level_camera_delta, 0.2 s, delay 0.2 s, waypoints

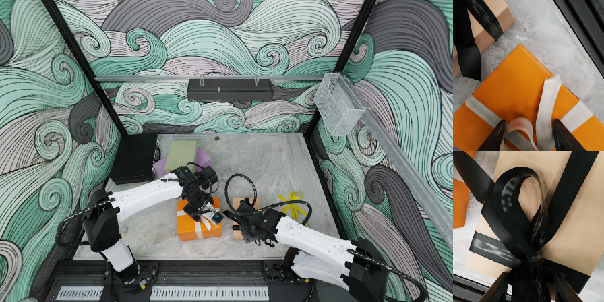R 94 807 261, -10 96 25, 93 0 37, 49. L -96 761 310, 17 98 -12, -62 1 -78, 49. Camera 882, 0 76 65, 100 0 0

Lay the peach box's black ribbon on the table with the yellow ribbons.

R502506500500502499478 L498504498498499502483
